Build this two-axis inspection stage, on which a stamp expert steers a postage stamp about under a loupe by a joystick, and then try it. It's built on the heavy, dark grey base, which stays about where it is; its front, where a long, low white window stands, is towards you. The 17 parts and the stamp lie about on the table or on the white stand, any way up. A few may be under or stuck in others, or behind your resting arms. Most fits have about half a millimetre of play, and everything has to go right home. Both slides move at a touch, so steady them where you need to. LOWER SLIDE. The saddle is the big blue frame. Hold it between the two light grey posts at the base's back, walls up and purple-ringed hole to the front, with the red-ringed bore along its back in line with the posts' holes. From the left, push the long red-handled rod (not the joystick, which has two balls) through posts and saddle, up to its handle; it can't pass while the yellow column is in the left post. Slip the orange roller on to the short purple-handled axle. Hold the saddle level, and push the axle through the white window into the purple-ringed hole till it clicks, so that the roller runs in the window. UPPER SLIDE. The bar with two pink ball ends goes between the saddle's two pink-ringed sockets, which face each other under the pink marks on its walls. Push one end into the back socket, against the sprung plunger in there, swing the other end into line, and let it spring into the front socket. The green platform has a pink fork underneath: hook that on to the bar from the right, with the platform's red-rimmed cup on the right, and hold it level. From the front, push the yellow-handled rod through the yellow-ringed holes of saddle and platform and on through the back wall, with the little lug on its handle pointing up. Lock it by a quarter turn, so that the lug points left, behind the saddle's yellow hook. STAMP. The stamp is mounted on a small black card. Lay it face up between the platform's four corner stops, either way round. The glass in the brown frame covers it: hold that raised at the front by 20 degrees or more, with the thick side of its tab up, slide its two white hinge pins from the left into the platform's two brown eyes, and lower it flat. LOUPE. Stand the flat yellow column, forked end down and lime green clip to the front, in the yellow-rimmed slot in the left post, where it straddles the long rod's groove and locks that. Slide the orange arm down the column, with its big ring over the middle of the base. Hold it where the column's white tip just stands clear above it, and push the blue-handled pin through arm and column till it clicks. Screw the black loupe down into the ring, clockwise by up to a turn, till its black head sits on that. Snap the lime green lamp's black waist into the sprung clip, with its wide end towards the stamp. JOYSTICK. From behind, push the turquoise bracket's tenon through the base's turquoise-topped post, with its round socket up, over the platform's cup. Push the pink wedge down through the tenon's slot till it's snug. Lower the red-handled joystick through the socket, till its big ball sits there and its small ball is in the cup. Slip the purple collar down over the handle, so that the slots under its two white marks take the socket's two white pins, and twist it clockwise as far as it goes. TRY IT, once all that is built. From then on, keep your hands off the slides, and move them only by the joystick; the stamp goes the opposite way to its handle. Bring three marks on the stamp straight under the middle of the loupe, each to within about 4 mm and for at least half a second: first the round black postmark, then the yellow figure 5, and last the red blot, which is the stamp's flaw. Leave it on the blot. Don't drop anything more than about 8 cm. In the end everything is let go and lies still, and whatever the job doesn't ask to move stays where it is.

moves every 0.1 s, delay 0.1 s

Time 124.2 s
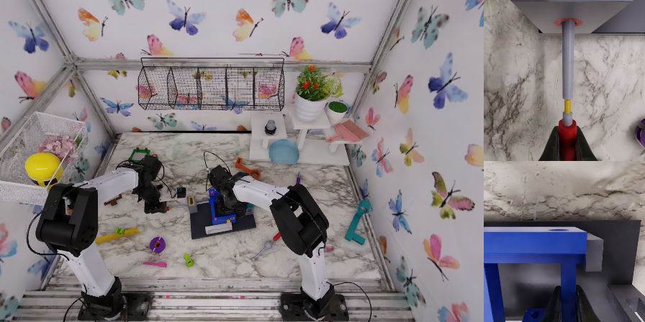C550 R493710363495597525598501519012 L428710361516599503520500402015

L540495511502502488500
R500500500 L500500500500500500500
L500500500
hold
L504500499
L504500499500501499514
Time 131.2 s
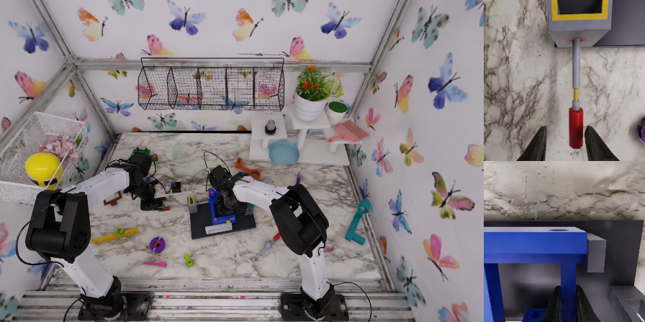C550 R493710363494597524598501519012 L429705364528595511519506402040

L500518493494499503500
L500519492494499504500
L501518493494499504500
L501516494495499503500
L500513496496499503500
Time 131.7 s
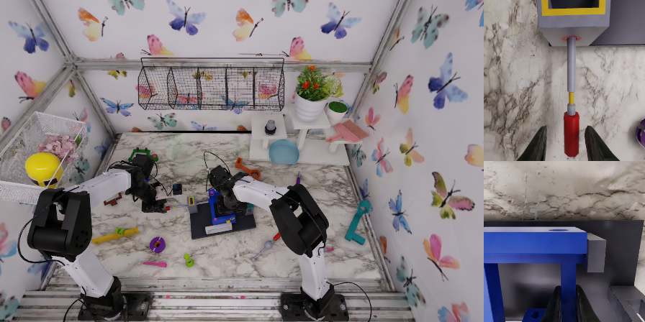C550 R493710363494597524598501519012 L429707362527596509519504402040

L499512497496499503500
L499511497497499503500
L499511497497499503500
L499509498497499503500
L500506499
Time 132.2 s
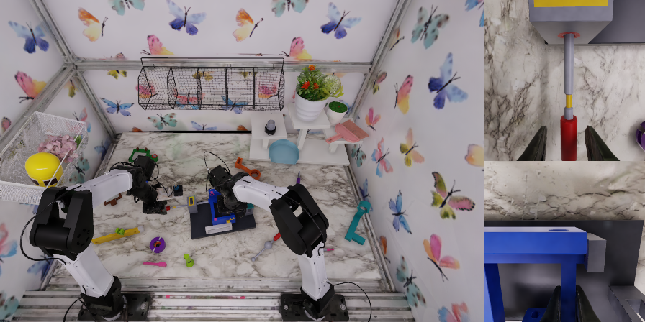C550 R493710363494597524598501519012 L429709362526596507519502402040

L499502500
hold
hold
L500498501
hold
